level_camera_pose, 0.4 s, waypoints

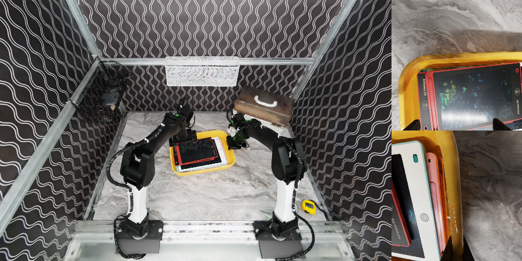R 200 823 524, -22 97 11, 97 21 14, 8. L -60 755 516, 9 97 21, 98 -12 14, 94. Camera 882, 0 78 62, 100 0 0
R550706381478597511597521514008 L485689379509597521598488514094

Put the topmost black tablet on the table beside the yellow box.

R550706382479597513597519515000 L483692379509598515598489516094
